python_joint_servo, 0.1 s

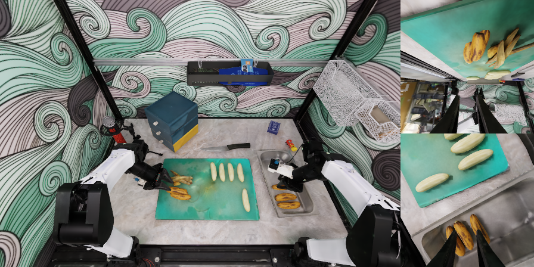R joints -9 82 57 -59 -22 -72, 262 -282 103, 15 36 -92, 90 -43 -1, 35. L joints -1 92 63 -69 42 -78, 240 187 121, -12 -67 -73, 98 -17 -1, 29. Camera -58 58 799, 65 0 -76, 0 -100 0
right.servo_j([-0.161, 1.440, 0.993, -1.028, -0.380, -1.259])
right.gripper.move(0.035)
left.servo_j([-0.014, 1.607, 1.092, -1.208, 0.740, -1.360])
left.gripper.move(0.029)

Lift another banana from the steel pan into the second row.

right.servo_j([-0.267, 1.601, 1.168, -1.210, -0.436, -1.713])
right.gripper.move(0.034)
